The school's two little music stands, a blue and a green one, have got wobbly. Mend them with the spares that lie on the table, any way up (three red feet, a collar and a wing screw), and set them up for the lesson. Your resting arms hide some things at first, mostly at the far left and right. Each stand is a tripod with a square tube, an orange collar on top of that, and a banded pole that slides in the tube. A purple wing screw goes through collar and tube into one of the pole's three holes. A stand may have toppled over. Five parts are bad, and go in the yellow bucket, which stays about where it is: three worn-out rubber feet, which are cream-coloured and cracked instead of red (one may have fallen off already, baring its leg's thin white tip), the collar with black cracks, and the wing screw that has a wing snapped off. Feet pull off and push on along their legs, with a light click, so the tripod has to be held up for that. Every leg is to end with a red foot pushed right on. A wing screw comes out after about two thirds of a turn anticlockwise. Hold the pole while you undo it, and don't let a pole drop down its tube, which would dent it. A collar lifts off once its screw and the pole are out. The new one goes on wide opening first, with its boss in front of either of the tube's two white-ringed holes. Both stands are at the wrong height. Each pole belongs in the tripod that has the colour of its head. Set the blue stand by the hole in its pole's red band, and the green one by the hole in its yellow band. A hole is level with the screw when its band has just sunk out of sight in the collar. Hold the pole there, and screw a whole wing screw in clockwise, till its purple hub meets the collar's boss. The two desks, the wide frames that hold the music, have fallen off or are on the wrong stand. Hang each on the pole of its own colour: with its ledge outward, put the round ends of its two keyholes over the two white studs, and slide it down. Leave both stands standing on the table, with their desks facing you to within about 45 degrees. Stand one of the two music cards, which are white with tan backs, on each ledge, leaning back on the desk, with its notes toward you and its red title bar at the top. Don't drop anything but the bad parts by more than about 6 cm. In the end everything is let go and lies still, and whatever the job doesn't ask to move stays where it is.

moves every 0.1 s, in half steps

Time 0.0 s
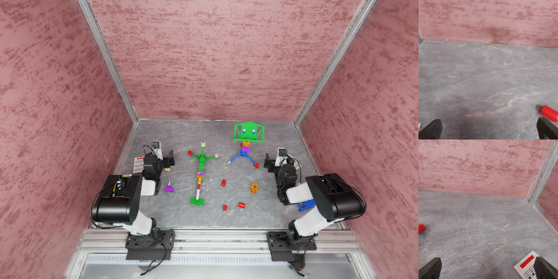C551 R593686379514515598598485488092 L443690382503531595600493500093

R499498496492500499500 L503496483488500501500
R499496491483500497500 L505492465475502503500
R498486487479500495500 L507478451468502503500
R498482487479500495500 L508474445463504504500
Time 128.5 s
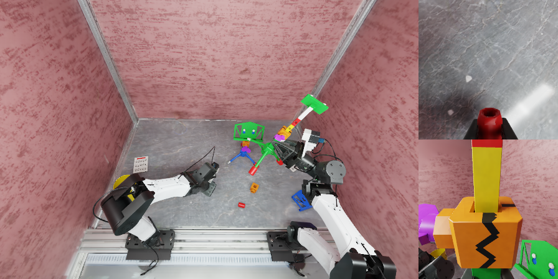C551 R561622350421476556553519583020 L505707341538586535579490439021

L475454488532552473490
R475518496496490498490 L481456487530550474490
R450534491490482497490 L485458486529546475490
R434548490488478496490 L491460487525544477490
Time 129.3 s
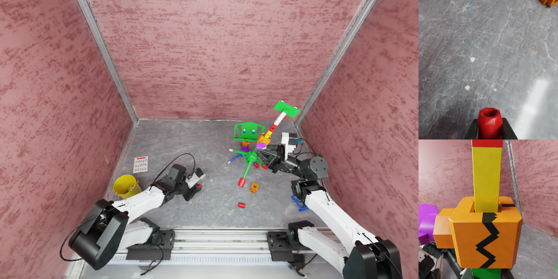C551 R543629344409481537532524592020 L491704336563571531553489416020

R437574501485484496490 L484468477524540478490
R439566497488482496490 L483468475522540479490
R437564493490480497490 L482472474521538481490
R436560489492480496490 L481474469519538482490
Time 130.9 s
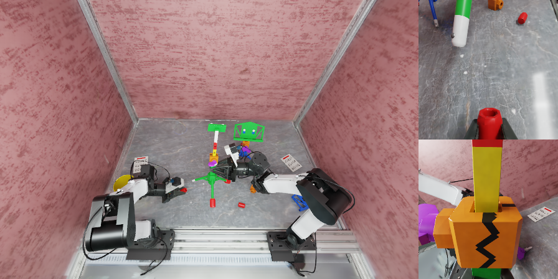C551 R503660339400495498496546589020 L474701331583552517516505401020

R481516479496484501490 L502476499509512491490
R486514480498484501490 L503476500509510491490
R486512480498484501490 L504476499506508491490
R487512482498486501490 L504476499506506491490
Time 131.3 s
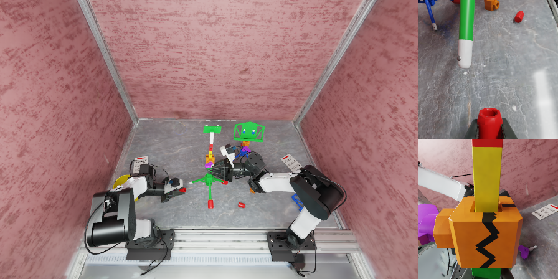C551 R500662339400495494493548588020 L473701331584552515513509401020

R487512482497486500490 L503478500504506492490
R489512481497486500490 L501478502503506490490
R493510483497488500490 L504478502503504490490
R497508482497490500490 L506478501501504492490
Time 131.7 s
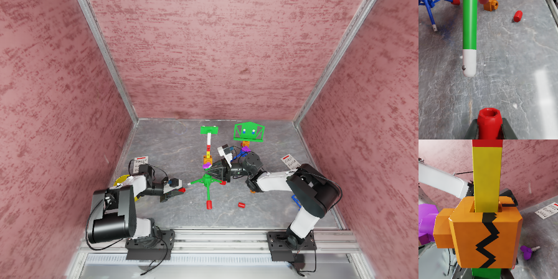C551 R498662338400495492491548587020 L472701331585551515511510401020

R501508484498490501490 L507478500501502492490
R501508484498490501490 L509478499501502492490
R502508486498490501490 L508478501501502492490
R502506486498492501490 L507480503500502493490
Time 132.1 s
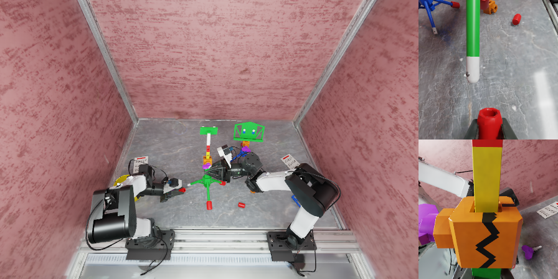C551 R498663338401495491489549587020 L473699331586550515511510401020

R504504488500492500490 L506484501
R503502490 L504490499
R503504493 L502498496
R502506499
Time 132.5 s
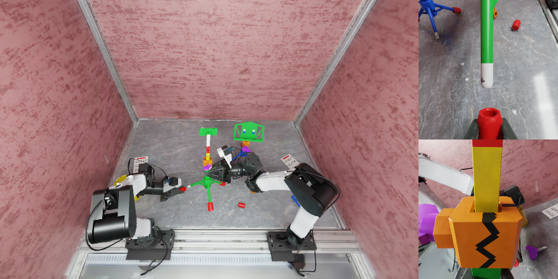C551 R498662336401494487486548587020 L473698331587548514511509401020

R501506502
R501506502
R501506502
R501506502
R501506502
R501506502
R501506502
R501506502
R501506502 L506494501501498502490
R501506502 L510486500
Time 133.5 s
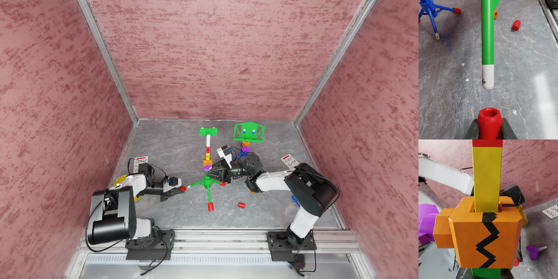C551 R498663336401494487486548586020 L474697332587548515511511401020

R501506502 L514482502503498500490
R501504502 L514484500
L510494500
L506502498496496501490
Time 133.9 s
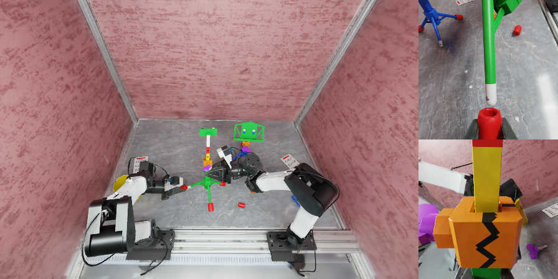C551 R498663336401495487486549586020 L475693332587547516511514402020

L502506499496496501490
L502508499
L500510497
L500510497
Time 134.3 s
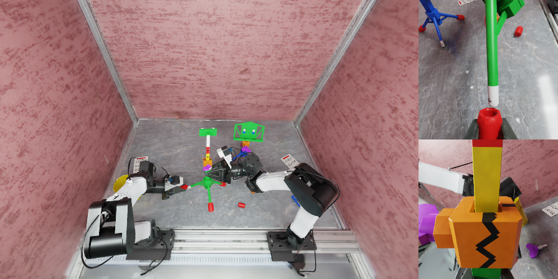C551 R498663336401495487486549586020 L476693332587547517512513402020

L500508497
L500506500
L500506500
L500504500
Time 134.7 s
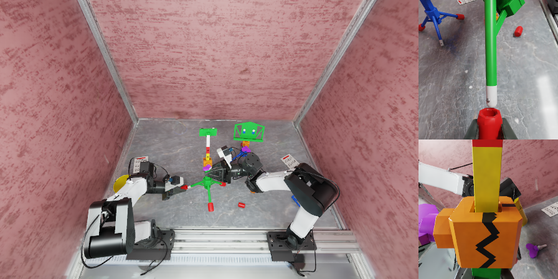C551 R498663336401495487486549586020 L476694332587547517512512402020

L499504498
hold
hold
hold
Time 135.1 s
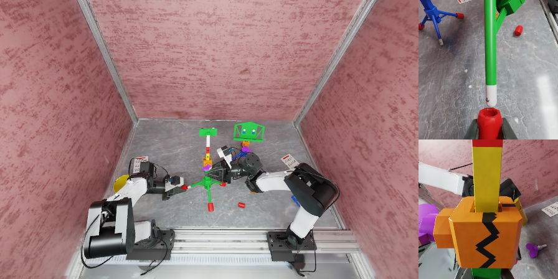C551 R498663336401495487486549586020 L476694332586548517512512402020

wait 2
L497506500497500500490
L494512499
L494514499
L500506497
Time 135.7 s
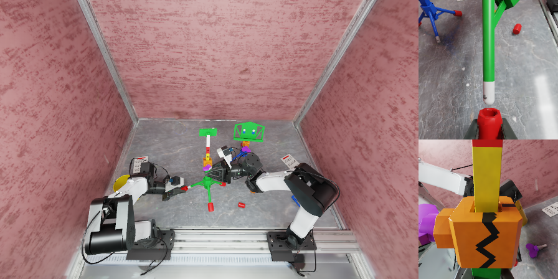C551 R498663336401495487486549586020 L476696331586548515512510401020

L504498499500502500490
L504496502
L502494503
L501494504
